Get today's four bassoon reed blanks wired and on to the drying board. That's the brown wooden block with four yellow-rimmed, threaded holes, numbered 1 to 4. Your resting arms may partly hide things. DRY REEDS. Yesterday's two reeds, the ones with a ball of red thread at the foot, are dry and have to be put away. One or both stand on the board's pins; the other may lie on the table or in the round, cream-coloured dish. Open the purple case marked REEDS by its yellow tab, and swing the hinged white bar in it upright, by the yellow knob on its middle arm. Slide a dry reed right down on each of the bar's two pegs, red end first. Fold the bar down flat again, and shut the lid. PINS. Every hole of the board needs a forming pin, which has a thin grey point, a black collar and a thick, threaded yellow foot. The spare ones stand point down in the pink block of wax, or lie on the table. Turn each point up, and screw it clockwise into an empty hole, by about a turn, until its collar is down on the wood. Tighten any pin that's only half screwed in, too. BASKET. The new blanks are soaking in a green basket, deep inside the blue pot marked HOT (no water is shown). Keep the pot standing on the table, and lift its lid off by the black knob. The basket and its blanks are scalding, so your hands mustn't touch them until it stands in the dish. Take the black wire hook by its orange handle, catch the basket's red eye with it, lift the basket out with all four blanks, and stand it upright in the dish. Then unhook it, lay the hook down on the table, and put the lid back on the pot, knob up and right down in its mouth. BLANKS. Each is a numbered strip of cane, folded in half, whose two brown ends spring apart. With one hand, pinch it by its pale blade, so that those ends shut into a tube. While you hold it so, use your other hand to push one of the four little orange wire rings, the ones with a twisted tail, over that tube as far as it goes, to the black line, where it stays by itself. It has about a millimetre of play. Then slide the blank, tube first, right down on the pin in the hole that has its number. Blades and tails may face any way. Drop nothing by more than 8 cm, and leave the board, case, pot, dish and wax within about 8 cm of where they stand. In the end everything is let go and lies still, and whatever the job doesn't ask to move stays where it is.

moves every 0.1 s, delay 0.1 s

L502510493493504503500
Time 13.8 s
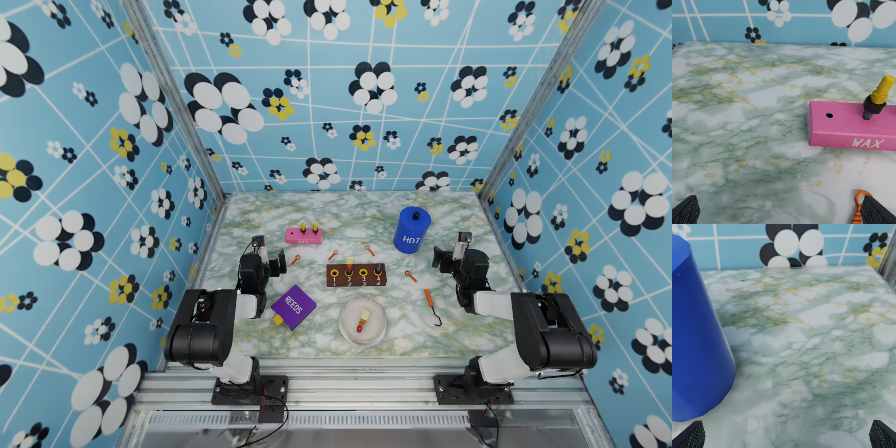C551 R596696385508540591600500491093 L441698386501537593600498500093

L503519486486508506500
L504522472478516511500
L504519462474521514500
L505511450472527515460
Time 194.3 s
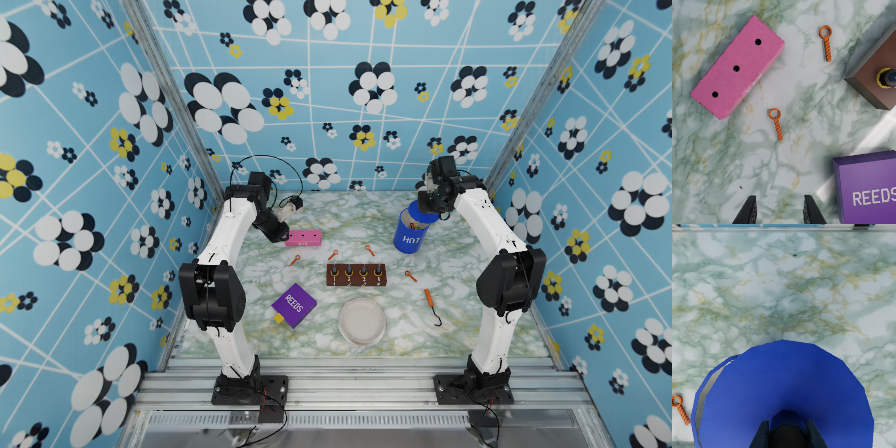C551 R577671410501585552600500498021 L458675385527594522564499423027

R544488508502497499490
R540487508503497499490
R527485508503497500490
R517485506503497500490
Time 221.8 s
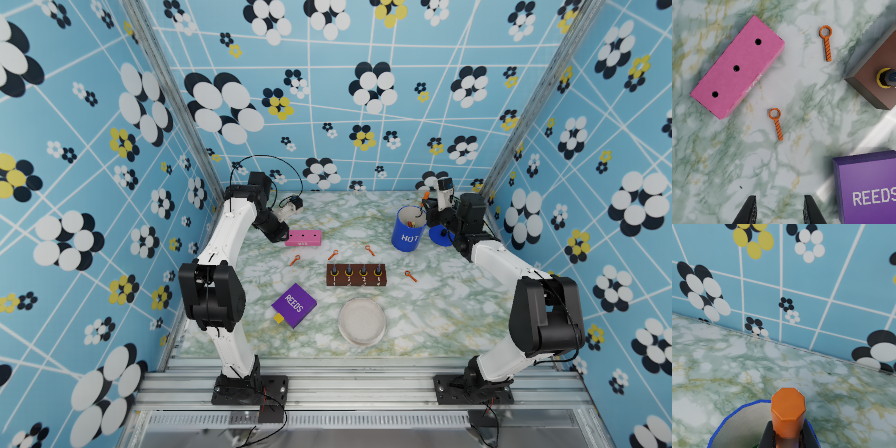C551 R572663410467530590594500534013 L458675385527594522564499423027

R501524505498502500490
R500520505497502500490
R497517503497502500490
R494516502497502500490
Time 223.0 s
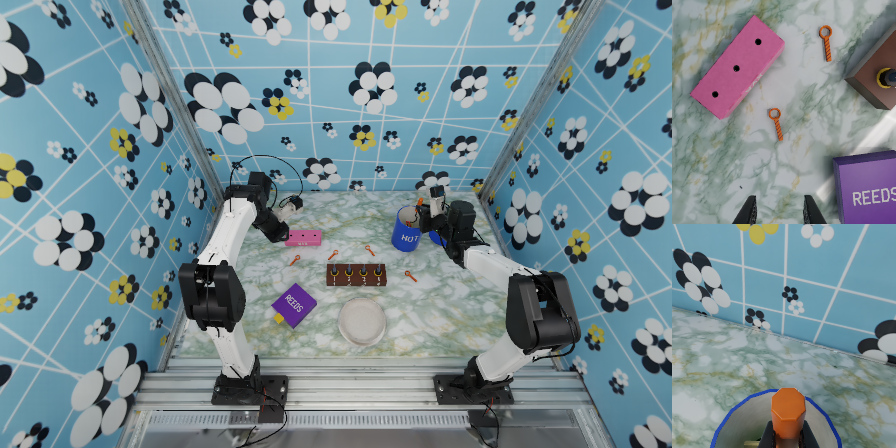C551 R569669409469530590595499533013 L458675385527594522564499423027

R495510500496500501490
R495510500496500501490
R495510500496500501490
R495510500496500501490
R495510499497500501490
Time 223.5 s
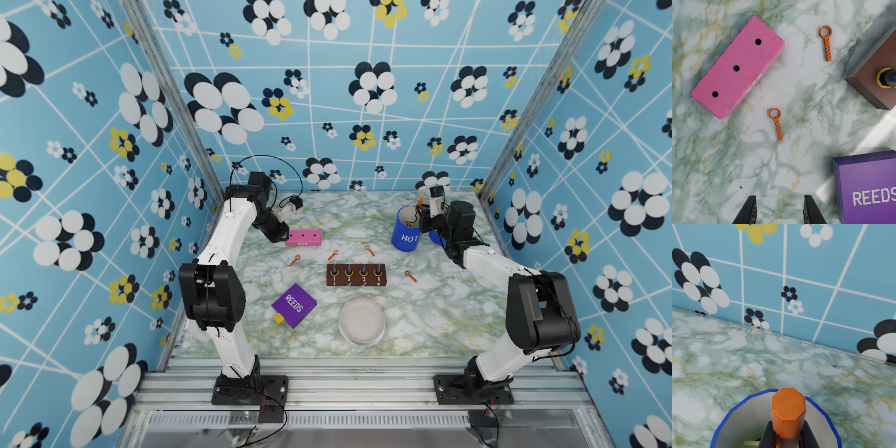C551 R569669409470530590595498532013 L458675385527594522564499423027

R495510499497499501490
R495509499497499501490
R496510499497499501490
R497509499497499501490
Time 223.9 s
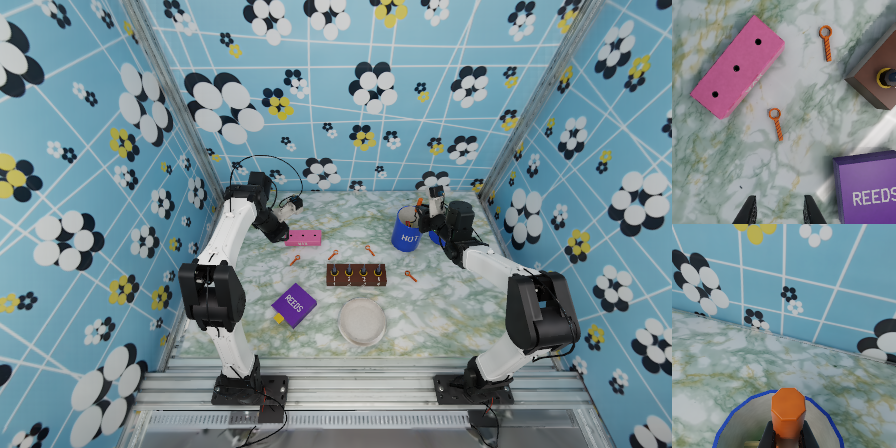C551 R568669409470530591595499531013 L458675385527594522564499423027

R498509500497499500490
R500506500
R504497501
R505493501503501499490
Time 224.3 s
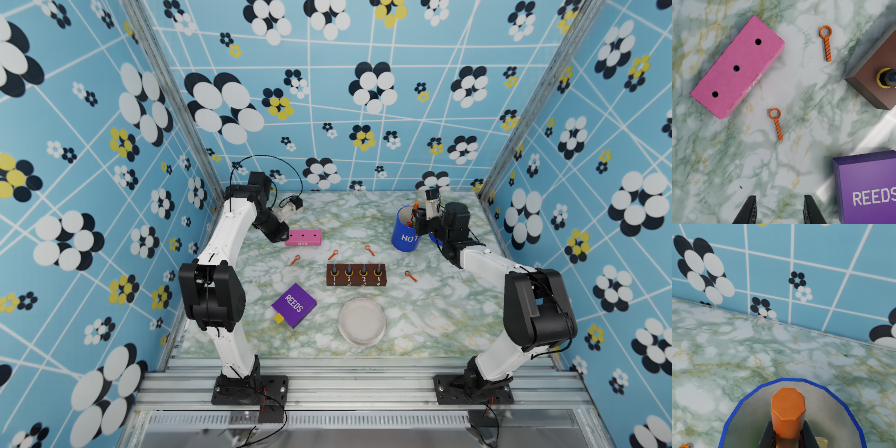C551 R566673409468535588594502533013 L458675385527594522564499423027

R505492501503501499490
R504492501503501499490
R503493501
R502493501
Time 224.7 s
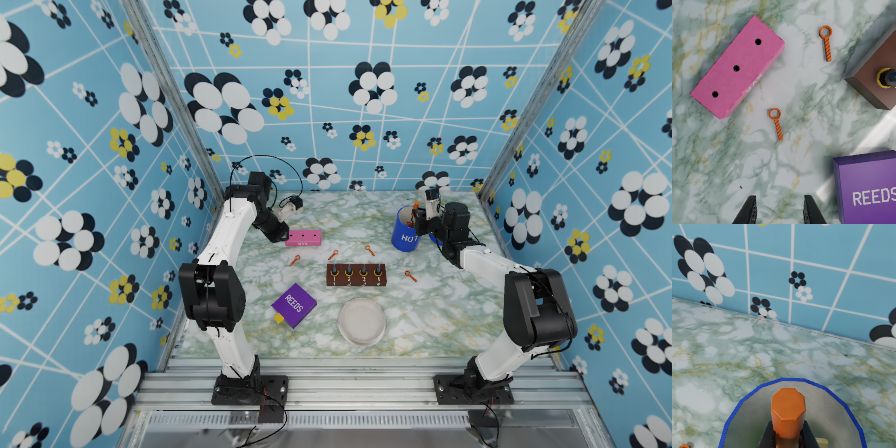C551 R566673409468535588594502533013 L458675385527594522564499423027

R502493501
R501493501
R501493501
R501494500
R501495500
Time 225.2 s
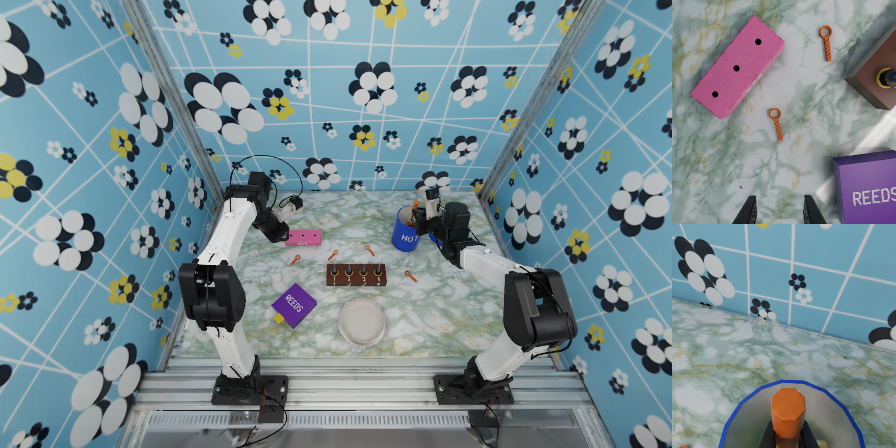C551 R566673409468534589594501533013 L458675385527594522564499423027

R501496500
R501498500
hold
hold
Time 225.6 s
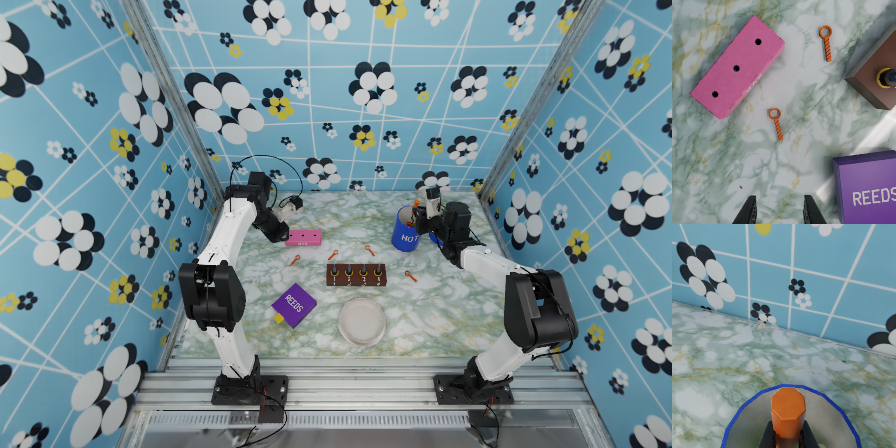C551 R566671409468533589594500533013 L458675385527594522564499423027

hold
R501501500
R501500499
R501498499498500500490
R501496499
R501493498497500500490
R500488499497500500490
R500480500
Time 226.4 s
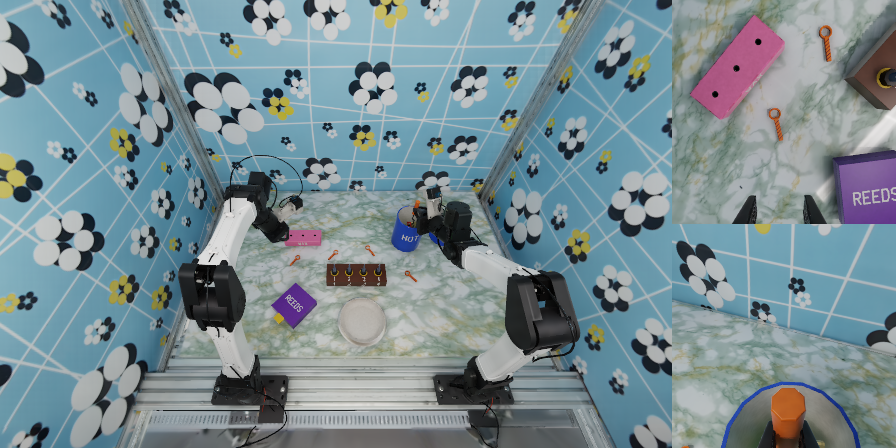C551 R567671408468534589594501533013 L458675385527594522564499423027

R500472501498500500490
R500466501
R499460501
R500457501
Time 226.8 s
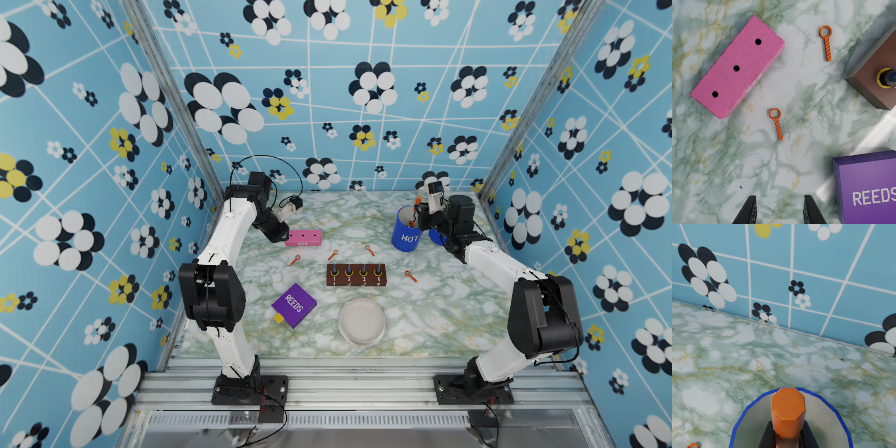C551 R567665408469537588594501533013 L458675385527594522564499423027

R500456500
R500457500
R500458499
R499458499
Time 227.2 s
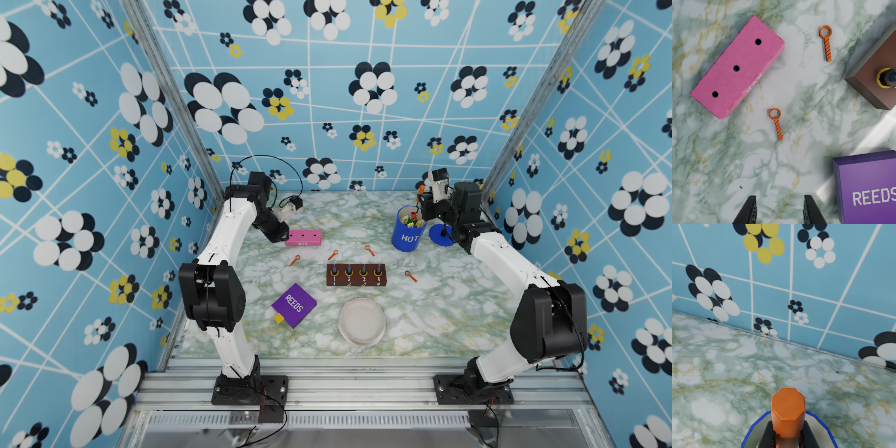C551 R567653409469536588594501533013 L458675385527594522564499423027

R500458499
R500457499
R499458498
R499462499
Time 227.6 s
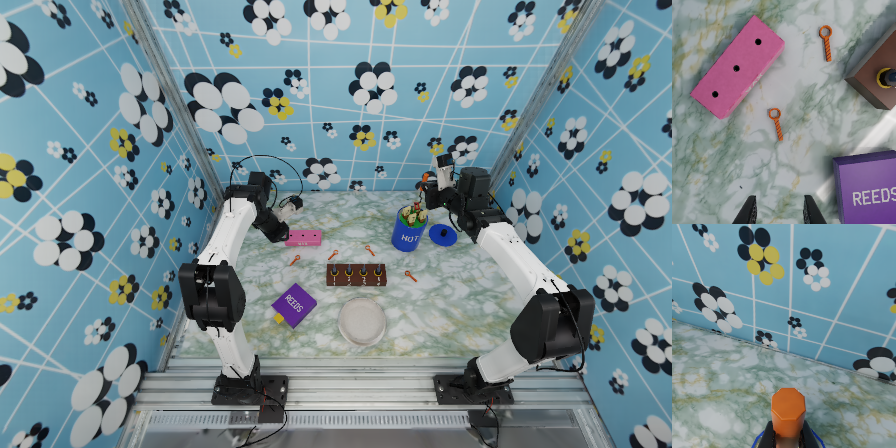C551 R567641409469535588594501533013 L458675385527594522564499423027

R499466500500500500490
R499474501
R499481503500500500490
R498490505
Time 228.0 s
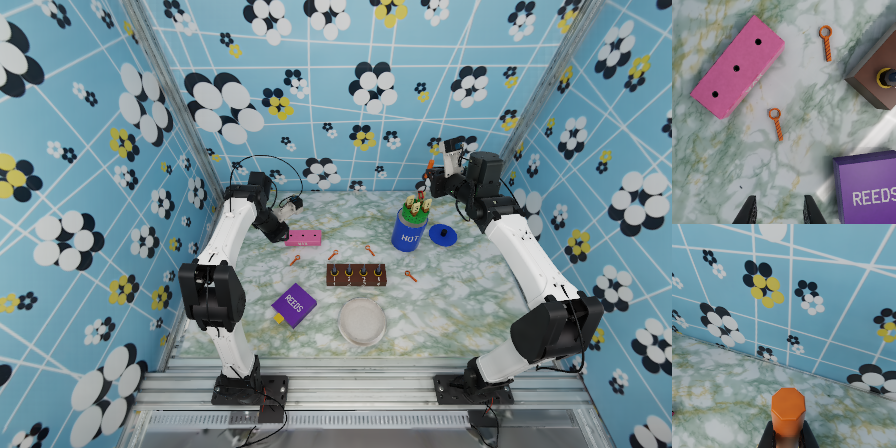C551 R567628408469532589594501533013 L458675385527594522564499423027

R498495507499499500490
R498499507
R498500507
R498500506
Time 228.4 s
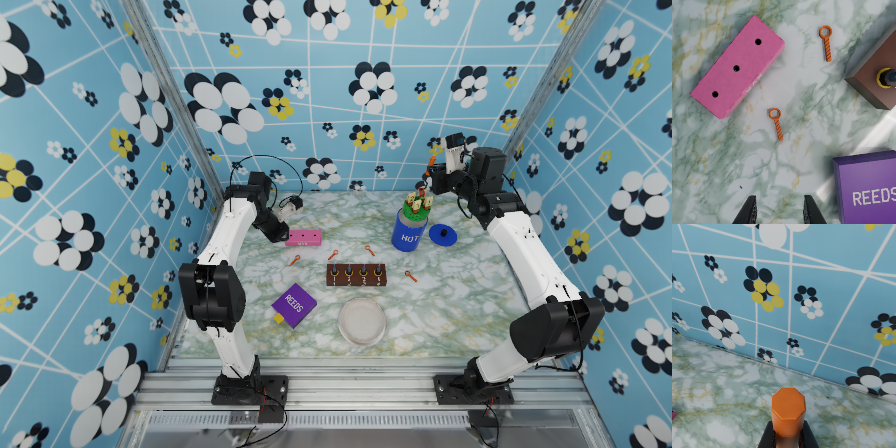C551 R567626408469533589594500533013 L458675385527594522564499423027

R498500507
R498499507
R498499507
R499499505
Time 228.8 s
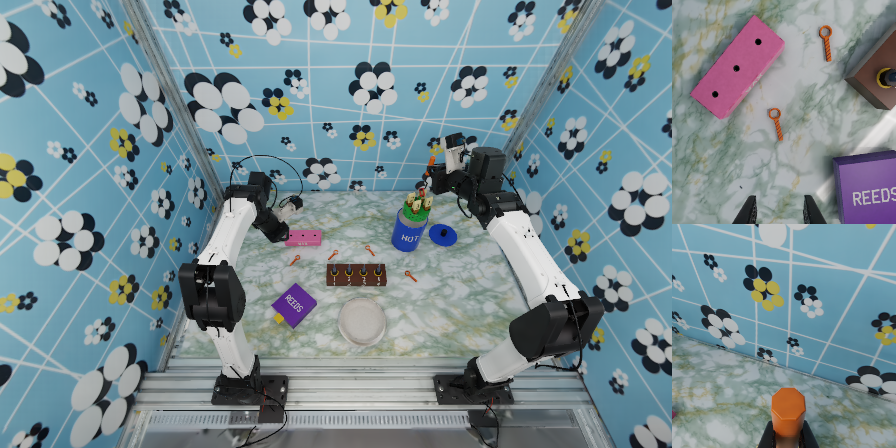C551 R567627409469533589594501533013 L458675385527594522564499423027

R499499503
R499498501
R499497500
hold
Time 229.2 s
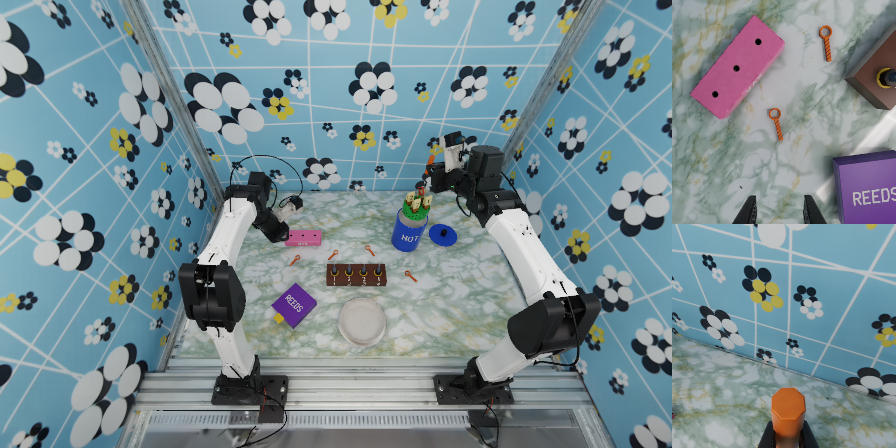C551 R567627410469533589594500533013 L458675385527594522564499423027

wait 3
R497501498500501500490
R494500497500503500490
R486500492500504501490
R480500487499506501490
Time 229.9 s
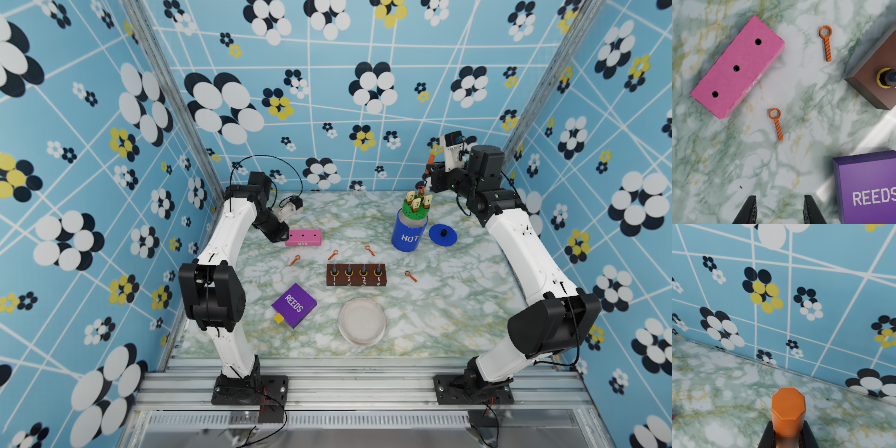C551 R566626410469533589595500533013 L458675385527594522564499423027

R469500478499507501490
R465499470499508502490
R463498460500509502490
R464498456501510502490
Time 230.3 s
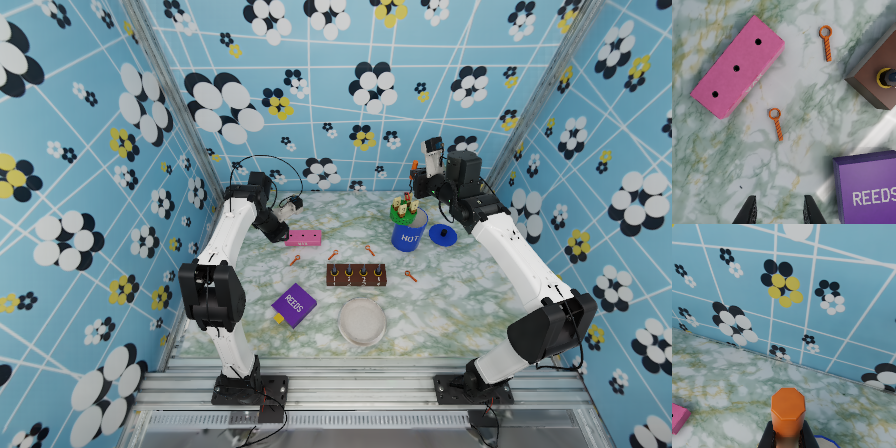C551 R553628404470535589595500532013 L458675385527594522564499423027

R467501453501511502490
R470505453501512502490
R475510451501512502490
R479512450501512502490
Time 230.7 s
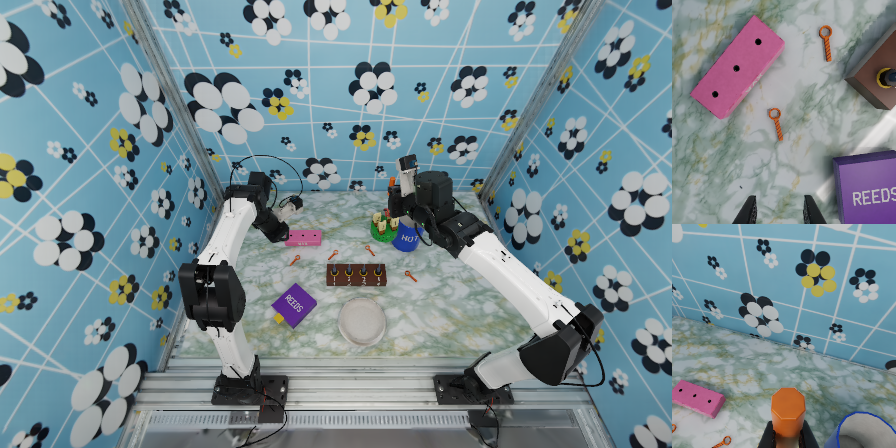C551 R535630389471536589595500531013 L458675385527594522564499423027

R485513448502513502490
R489512446503513503490
R495514444504513503490
R499515444504513503490
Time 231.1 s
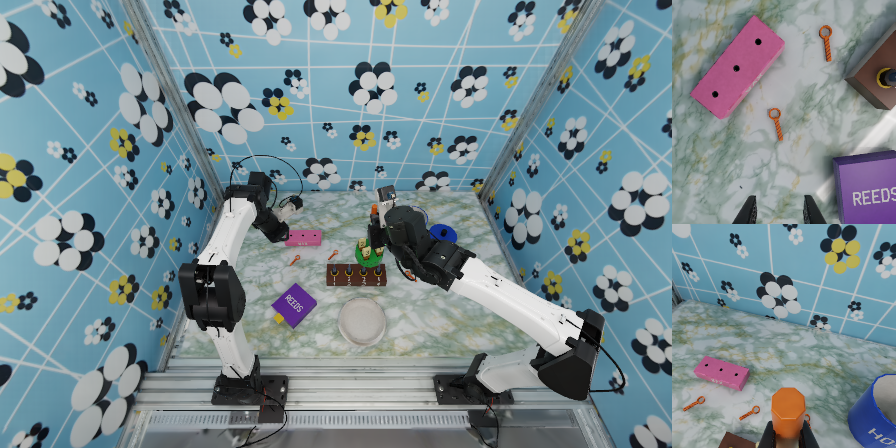C551 R523637370473538589596499529013 L458675385527594522564499423027

R505515443504513503490
R508515443504512503490
R513517445503511502490
R516519448503510502490
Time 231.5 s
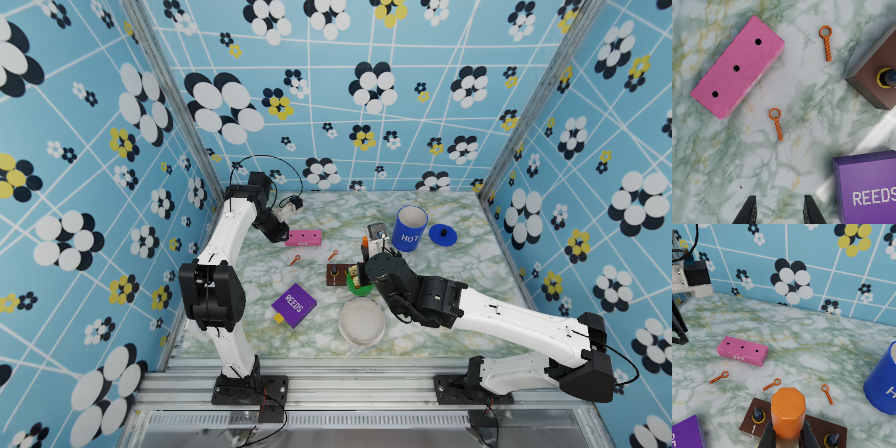C551 R517643349474536589596500528013 L458675385527594522564499423027

R518521457504509502490
R518523464504508502490
R517524476504507502490
R515524484504506503490
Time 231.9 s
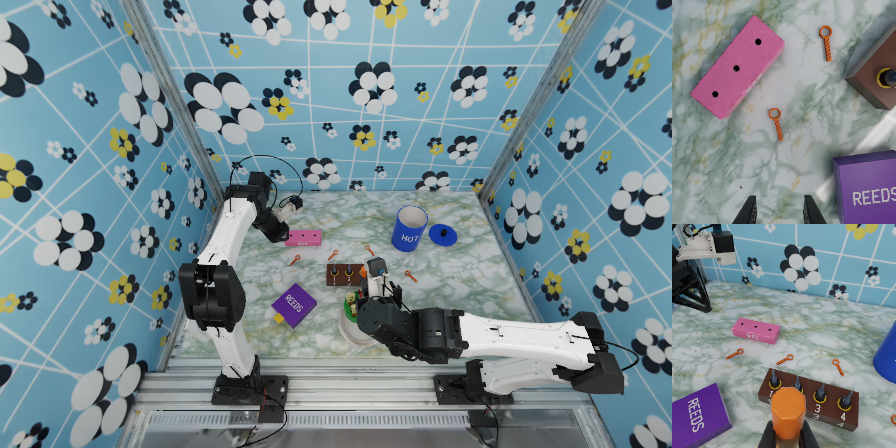C551 R516650334472536589596502529013 L458675385527594522564499423027

R515525494504506502490
R513524499504505503490
R511521501504505503490
R510519502505505503490
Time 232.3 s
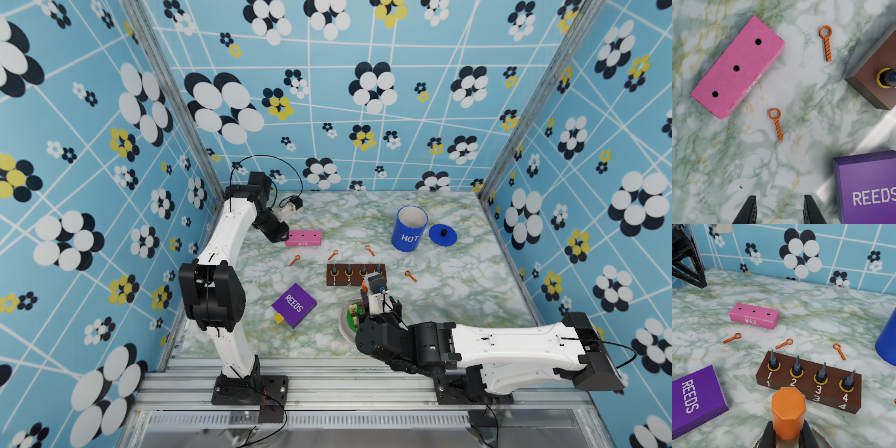C551 R517661330473536589596501529013 L458675385527594522564499423027

R510516502505505503490
R510515502504505502490
R510513502504505500490
R510513502504505500490
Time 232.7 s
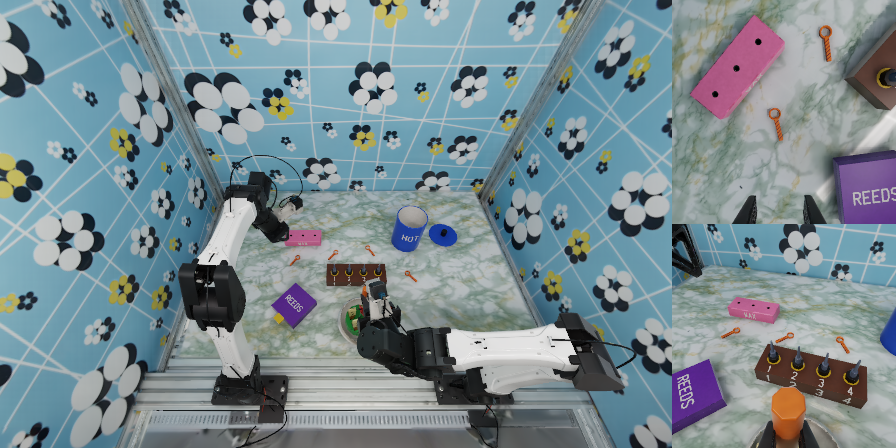C551 R517666330472535589596503529013 L458675385527594522564499423027

R510514502504505499490
R511514502504505498490
R511511502504505498490
R511509502504505498490
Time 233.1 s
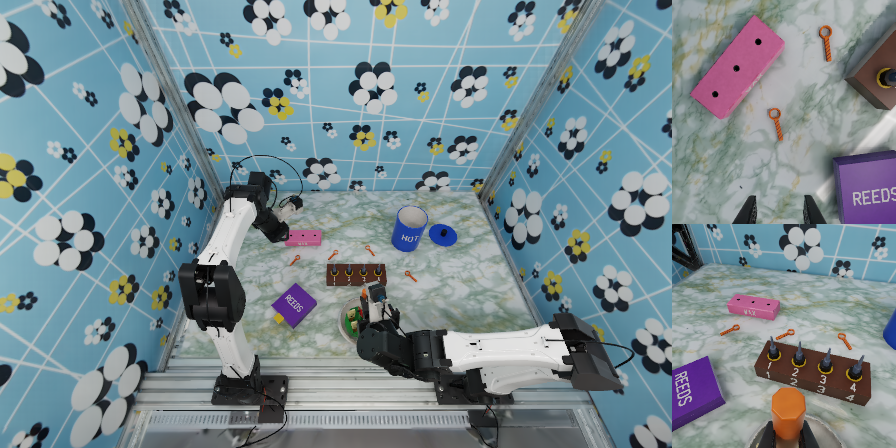C551 R517670330472535589596504528013 L458675385527594522564499423027

R512510501503505497490
R512511501503504496490
R513511501503504496490
R513510501503504495490
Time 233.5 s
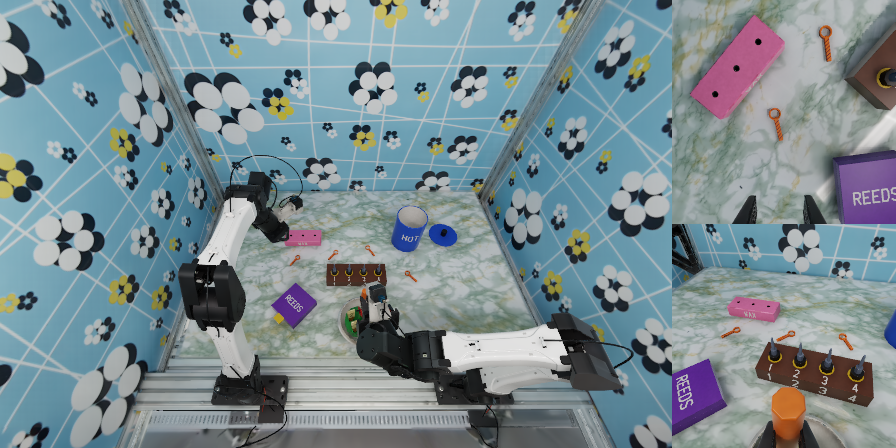C551 R517670330472534590596505528013 L458675385527594522564499423027

R512509501503504495490
R512508501503504495490
R512508501503504495490
R510508500502503496490
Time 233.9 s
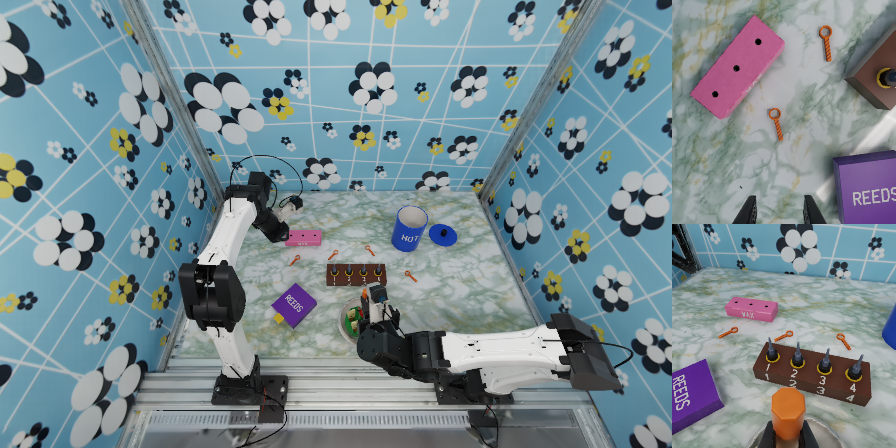C551 R518671331474533590596504527013 L458675385527594522564499423027

R507506500502502497490
R505503500
R503502500
hold
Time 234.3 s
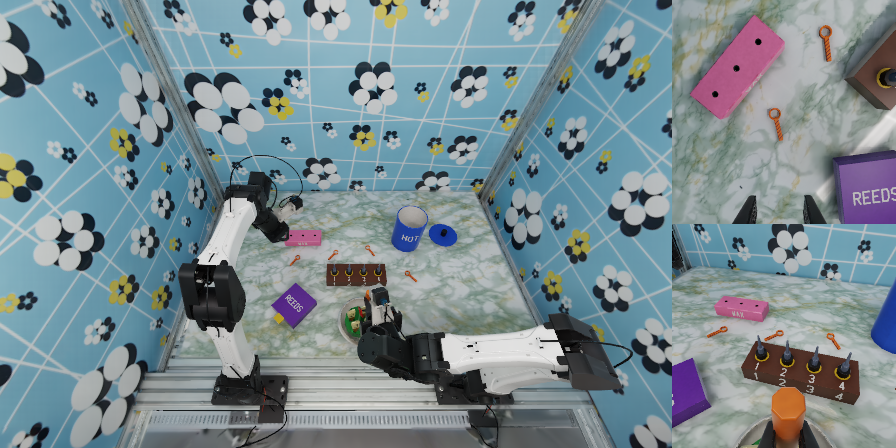C551 R520672331477532592597501524013 L458675385527594522564499423027

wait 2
R501501500
R502501500
R505499500499499498490
R508496501
